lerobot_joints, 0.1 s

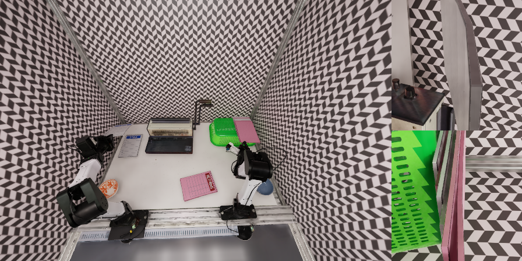R joints -13 106 21 82 11 -90, 394 -429 122, 91 -41 -6, 6 0 100, 2. L joints 30 80 52 8 30 -83, 410 444 241, 95 -3 -30, 30 5 95, 2. Camera -126 -61 883, 65 -3 -76, -5 -100 0
{"right_j1.pos": -13.0, "right_j2.pos": 105.7, "right_j3.pos": 20.9, "right_j4.pos": 82.1, "right_j5.pos": 10.9, "right_j6.pos": -90.1, "right_grip.pos": 2, "left_j1.pos": 29.8, "left_j2.pos": 79.6, "left_j3.pos": 52.0, "left_j4.pos": 8.0, "left_j5.pos": 30.4, "left_j6.pos": -83.0, "left_grip.pos": 3}

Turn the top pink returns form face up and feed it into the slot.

{"right_j1.pos": -13.0, "right_j2.pos": 105.7, "right_j3.pos": 20.9, "right_j4.pos": 82.1, "right_j5.pos": 10.9, "right_j6.pos": -90.1, "right_grip.pos": 0, "left_j1.pos": 26.6, "left_j2.pos": 88.1, "left_j3.pos": 58.6, "left_j4.pos": 12.1, "left_j5.pos": 31.4, "left_j6.pos": -83.6, "left_grip.pos": 0}
